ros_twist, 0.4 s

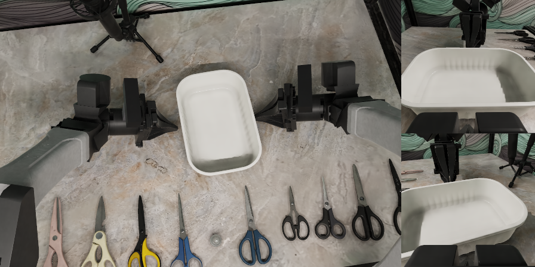R 405 -166 26, 21 93 -30, 97 -23 -3, 0. L 404 35 32, 1 -95 -31, -100 -2 3, 0. Camera 139 6 735, 33 -5 -94, -14 -99 0

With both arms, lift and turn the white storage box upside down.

right_twist: {linear: {x: -0.006, y: 0.007, z: 0.001}, angular: {x: 0.03, y: -0.03, z: -0.02}}
right_gripper: {position: 0.000}
left_twist: {linear: {x: -0.007, y: -0.008, z: -0.004}, angular: {x: -0.06, y: 0.00, z: 0.03}}
left_gripper: {position: 0.000}
